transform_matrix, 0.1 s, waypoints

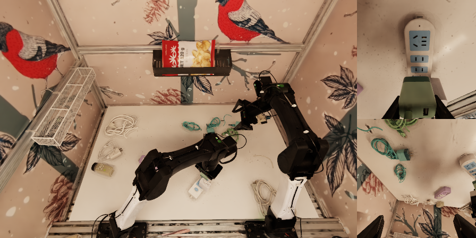R 414 -200 240, 18 50 -85, -98 9 -15, 93. L 214 -52 102, 2 5 -100, -67 -74 -5, 41. Camera -119 68 882, 64 0 -77, -1 -100 -1
right matrix: 0.004 -0.984 0.177 0.414 -0.860 0.087 0.502 -0.200 -0.510 -0.154 -0.846 0.240; gripper: 0.093
left matrix: 0.742 -0.670 0.022 0.214 -0.670 -0.741 0.047 -0.052 -0.015 -0.049 -0.999 0.102; gripper: 0.041

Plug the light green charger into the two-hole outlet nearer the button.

right matrix: 0.010 -0.984 0.179 0.414 -0.857 0.083 0.508 -0.199 -0.515 -0.159 -0.843 0.239
left matrix: 0.742 -0.670 0.014 0.214 -0.670 -0.742 0.003 -0.054 0.008 -0.012 -1.000 0.100; gripper: 0.000
